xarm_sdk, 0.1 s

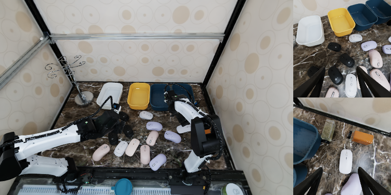R 313 -325 123, 22 -54 -81, -94 -34 -3, 83. L 245 80 174, 69 -21 -69, -33 -94 -4, 74. Camera -167 -97 858, 66 2 -75, 2 -100 0
right.set_servo_cartesian([312.5, -325.1, 123.2, -177.9, -36.0, -71.3])
right.set_gripper_position(756)
left.set_servo_cartesian([244.5, 79.6, 174.1, -176.4, -45.9, -21.6])
left.set_gripper_position(677)

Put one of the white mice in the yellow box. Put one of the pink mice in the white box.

right.set_servo_cartesian([296.8, -330.2, 123.8, -180.5, -35.2, -73.5])
right.set_gripper_position(753)
left.set_servo_cartesian([198.6, 27.1, 137.3, -178.4, -29.2, -23.4])
left.set_gripper_position(674)
